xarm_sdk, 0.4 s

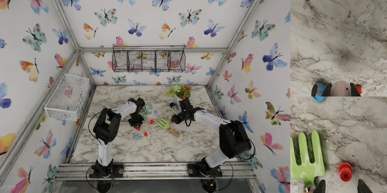R 332 -159 69, 33 31 -89, 59 -81 -6, 41. L 277 120 44, -17 -9 -98, 51 -86 -1, 26. Camera -128 75 887, 64 -1 -77, -1 -100 1
right.set_servo_cartesian([331.5, -158.7, 69.1, -176.0, -26.8, 34.4])
right.set_gripper_position(371)
left.set_servo_cartesian([277.0, 120.5, 43.9, -179.3, 10.9, 30.7])
left.set_gripper_position(233)

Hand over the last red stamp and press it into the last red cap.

right.set_servo_cartesian([320.4, -112.5, 105.9, -154.2, -33.4, 12.3])
right.set_gripper_position(420)
left.set_servo_cartesian([284.9, 107.8, 87.9, -188.4, 19.4, 41.4])
left.set_gripper_position(134)
